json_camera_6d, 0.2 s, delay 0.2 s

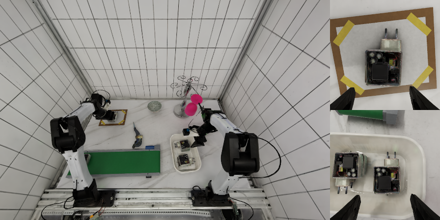R 159 189 751, -52 63 58, -18 -74 65, 78. L -430 61 923, 2 37 93, 100 6 -5, 77. Camera 800, 0 -65 -76
{"right": {"position": [0.159, 0.189, 0.751], "rotation": [-0.836, -0.237, -0.496, -0.175, -0.741, 0.649], "gripper": 0.078}, "left": {"position": [-0.430, 0.061, 0.923], "rotation": [0.076, -0.927, 0.367, 0.997, 0.064, -0.047], "gripper": 0.077}}

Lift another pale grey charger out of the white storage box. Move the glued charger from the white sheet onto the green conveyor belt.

{"right": {"position": [0.159, 0.189, 0.752], "rotation": [-0.836, -0.238, -0.495, -0.174, -0.740, 0.649], "gripper": 0.078}, "left": {"position": [-0.428, 0.048, 0.921], "rotation": [0.101, -0.940, 0.327, 0.994, 0.078, -0.081], "gripper": 0.077}}
